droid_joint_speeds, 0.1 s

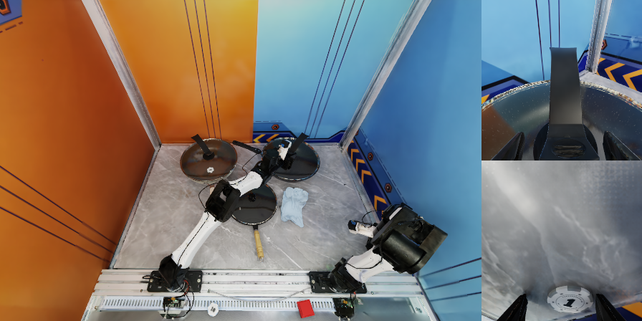R joints -49 91 44 -44 8 -105, 134 -497 15, -10 -8 -99, 82 -57 -3, 58. L joints -41 159 131 21 4 -1, 560 -190 133, 71 -69 -13, -70 -72 1, 70. Camera -145 43 885, 66 2 -75, 1 -100 -1

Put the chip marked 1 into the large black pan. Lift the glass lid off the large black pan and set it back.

[0.00, 0.01, -0.01, 0.02, 0.00, 0.00, 0.35, 0.00, -0.01, -0.01, -0.01, 0.00, 0.00, 0.22]
